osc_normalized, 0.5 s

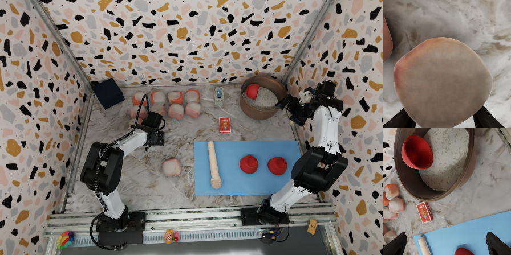R 408 -421 208, 51 25 -82, -43 -76 -50, 93. L 374 180 31, 34 0 -94, -2 -100 0, 61. Camera -89 21 978, 49 -3 -87, -4 -100 1

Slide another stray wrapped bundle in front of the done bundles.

[0.314, 0.011, 0.103, 0.230, -0.089, -0.030, -1.00, 0.149, -0.023, -0.003, -0.003, 0.014, 0.019, -0.29]
